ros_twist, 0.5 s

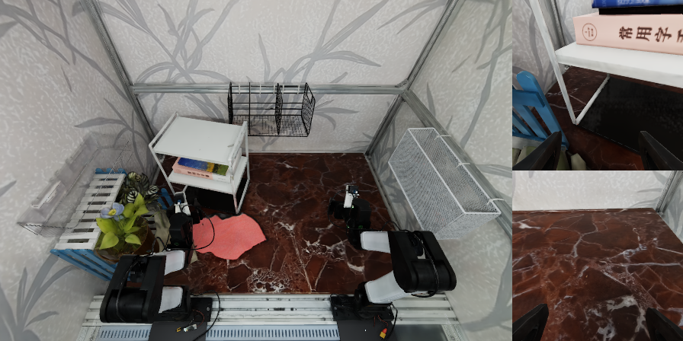R 385 -320 80, 89 -8 -44, -9 -100 0, 91. L 349 334 126, 95 21 -22, 21 -98 -4, 75. Camera -121 58 896, 64 -1 -77, -1 -100 0

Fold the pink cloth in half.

right_twist: {linear: {x: 0.000, y: 0.000, z: 0.000}, angular: {x: 0.00, y: 0.00, z: 0.00}}
right_gripper: {position: 0.091}
left_twist: {linear: {x: -0.112, y: -0.022, z: -0.038}, angular: {x: -0.16, y: 0.56, z: -0.22}}
left_gripper: {position: 0.037}
